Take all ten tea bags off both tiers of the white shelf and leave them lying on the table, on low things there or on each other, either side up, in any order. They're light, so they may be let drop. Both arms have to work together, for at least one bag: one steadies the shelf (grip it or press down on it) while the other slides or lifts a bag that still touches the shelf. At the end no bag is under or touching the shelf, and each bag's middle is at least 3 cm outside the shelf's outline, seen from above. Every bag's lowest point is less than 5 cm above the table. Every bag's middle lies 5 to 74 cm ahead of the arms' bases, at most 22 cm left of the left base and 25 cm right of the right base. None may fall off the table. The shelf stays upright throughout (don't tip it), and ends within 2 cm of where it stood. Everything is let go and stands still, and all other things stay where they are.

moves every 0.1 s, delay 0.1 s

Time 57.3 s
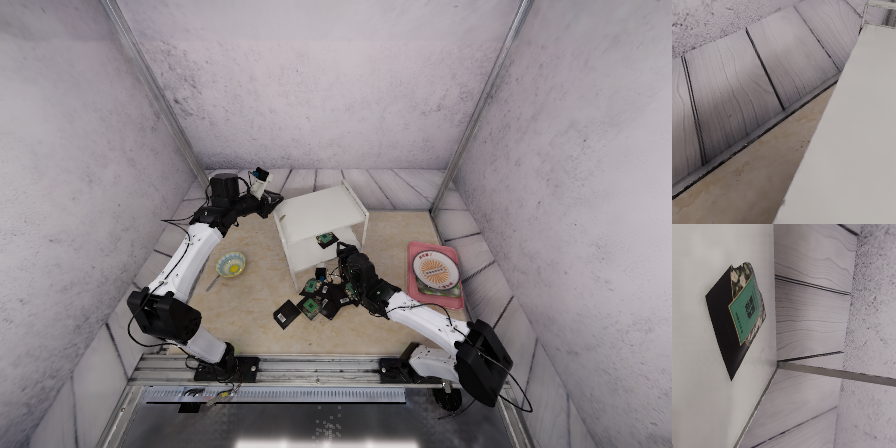C548 R497661366464528589491404526050 L446629398564535568573500431012

R499506503500499497500 L497552491480499504500
R499506503500499497500 L497552491480499504500
R499507503499499497500 L497552491480499504500
R499508503499499497500 L497552491480499504500
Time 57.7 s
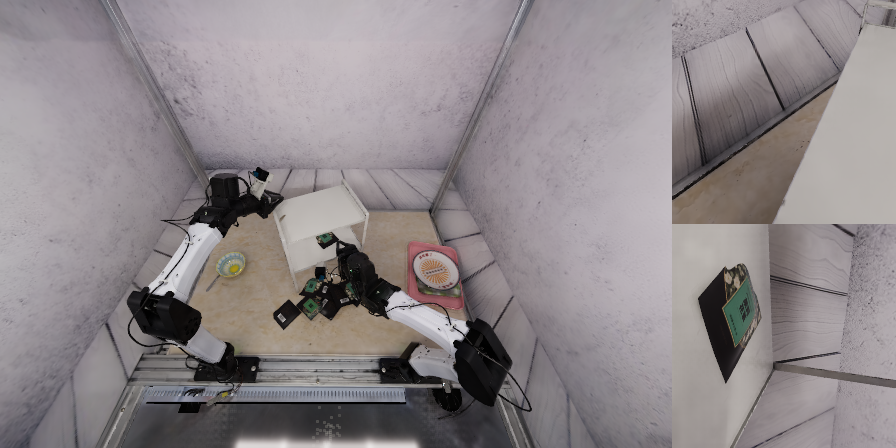C548 R497661367464527589491404526050 L446629398564535568573500431012

R499507503499499497500 L497552491480499504500
R499505501 L497552491480499504500
L497552491480499504500
L497552491480499504500
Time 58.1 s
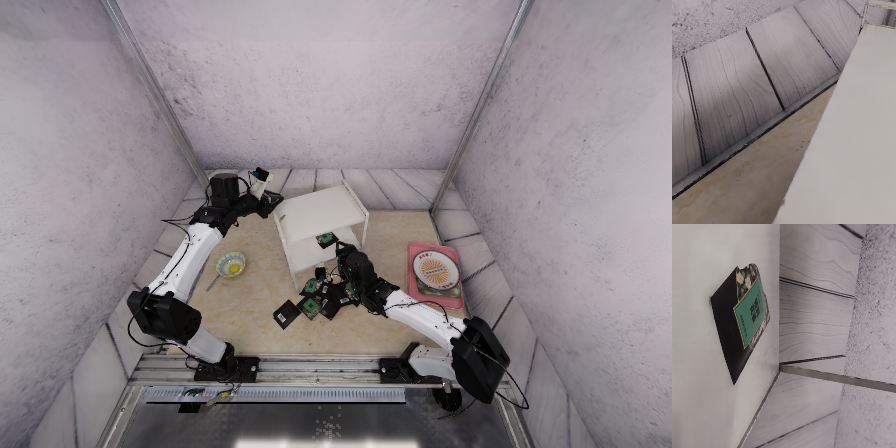C548 R497663367464529589488404526050 L446629398564535568573500431012

L497552491480499504500
R501501515 L497552491480499504500
R502501530 L497552491480499504500
R502501537 L497552491480499504500
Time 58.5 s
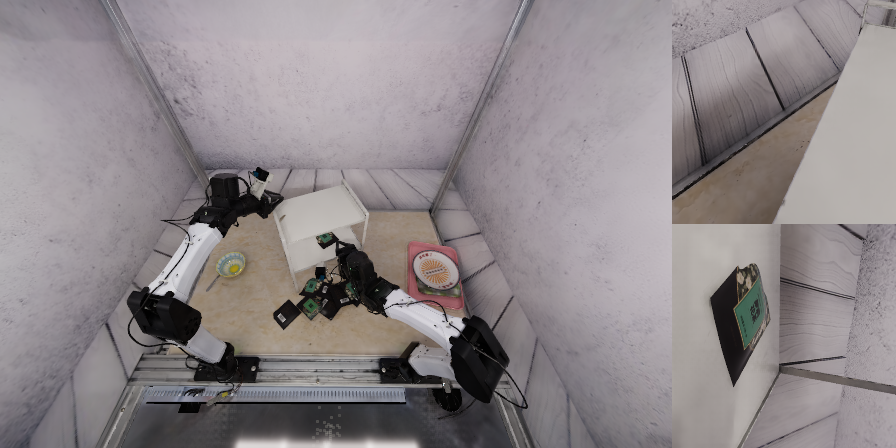C548 R498664371465530589488405527050 L446629398564535568573500431012

R494498538 L497552491480499504500
R487496537501497501500 L497552491480499504500
R484496535502497501500 L497552491480499504500
R484498536 L497552491480499504500
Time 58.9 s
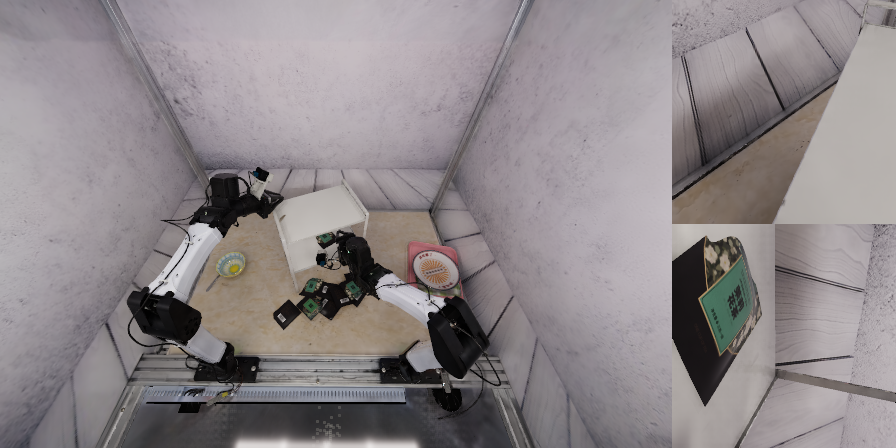C548 R496664385466530589488405528050 L446629398564535568573500431012

R483501536 L497552491480499504500
R483501534 L497552491480499504500
R489515520497499500500 L497552491480499504500
R496529506494500498500 L497552491480499504500
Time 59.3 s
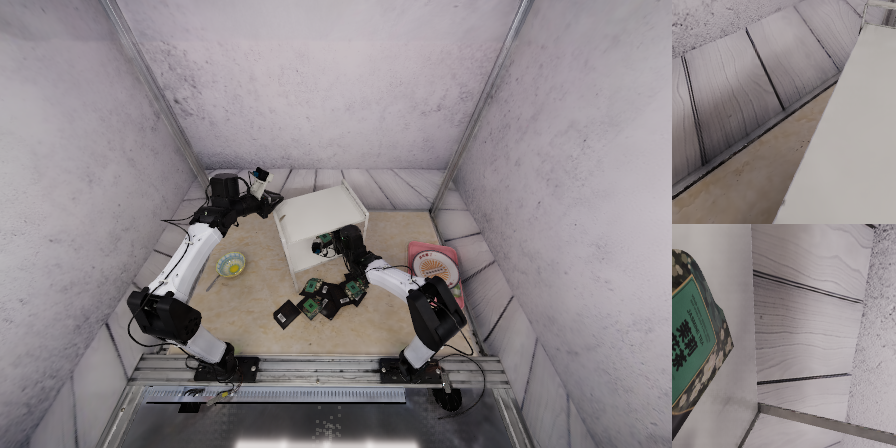C548 R492666396465530589487405527050 L446629398564535568573500431012

R500536499492500498500 L497552491480499504500
R503545494490500496500 L497552491480499504500
R505553489487500494500 L497552491480499504500
R507557487485500493500 L497552491480499504500
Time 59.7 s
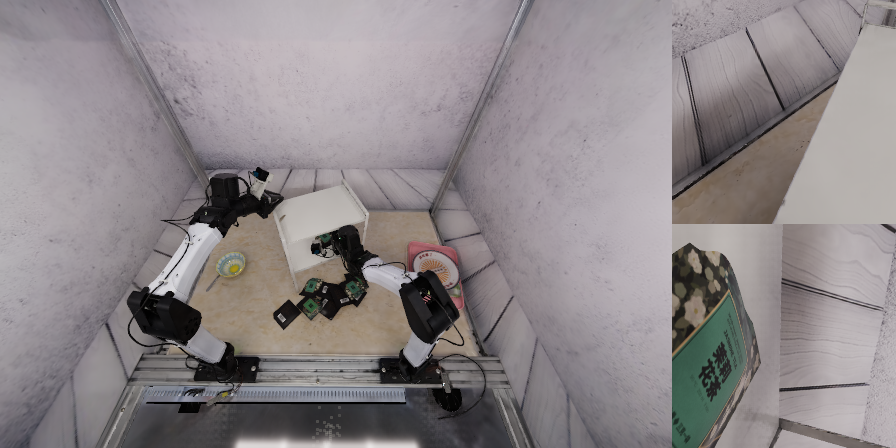C548 R491671396465532588486405529050 L446629398564535568573500431012

R503551474480501489500 L497552491480499504500
R499545460475502487500 L497552491480499504500
R499546448475502486500 L497552491480499504500
R499549436475501485500 L497552491480499504500
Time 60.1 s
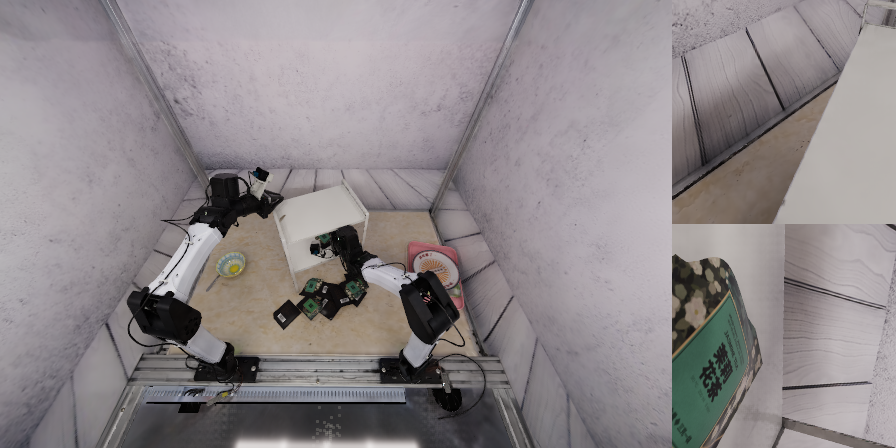C548 R489671392466537586485407534050 L446629398564535568573500431012

R504551440479501486500 L497552491480499504500
R507534453488502490500 L497552491480499504500
R506516465497502495500 L497552491480499504500
R507501475503502499500 L497552491480499504500
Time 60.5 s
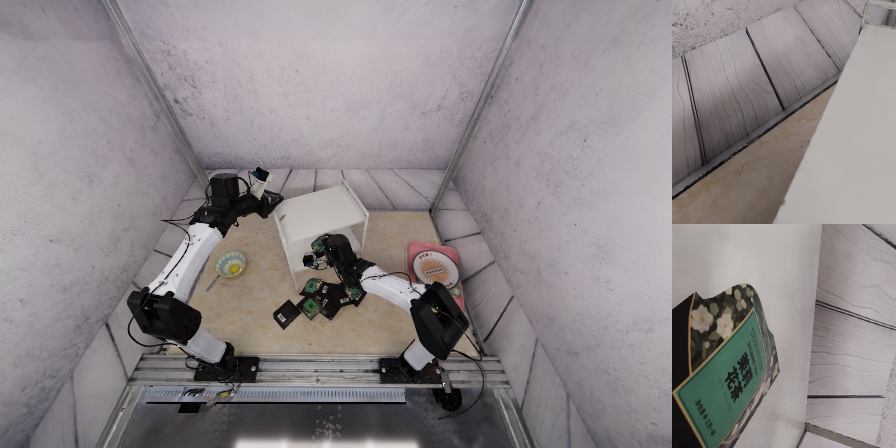C548 R485671380465542584482409537050 L446629398564535568573500431012

R506489483508503503500 L497552491480499504500
R511486482507503503500 L497552491481499504500
R513484480507503503500 L497552491480499504500
R514485478506503503500 L497552491480499504500
